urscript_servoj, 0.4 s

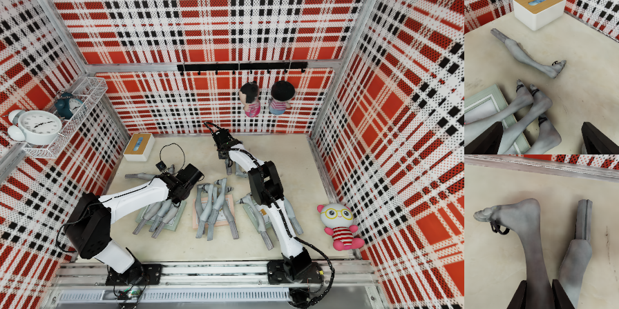R joints 29 141 122 -37 16 18, 558 -56 67, 60 1 -80, 8 -100 5, 27. L joints -39 93 62 -43 -49 -75, 338 194 134, 62 47 -62, 65 -75 9, 79. Camera -128 -83 876, 64 1 -77, -1 -100 -2
servoj([0.5064, 2.4665, 2.1311, -0.6436, 0.2775, 0.3112]) # right
rq_move(181) # right
servoj([-0.6767, 1.6252, 1.0809, -0.7421, -0.8613, -1.3152]) # left
rq_move(41) # left

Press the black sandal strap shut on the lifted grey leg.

servoj([0.4240, 1.9443, 1.6617, -0.7491, -0.2328, -0.3202]) # right
rq_move(239) # right
servoj([-1.1305, 1.3221, 0.6896, -0.1555, -1.1176, -0.4998]) # left
rq_move(38) # left
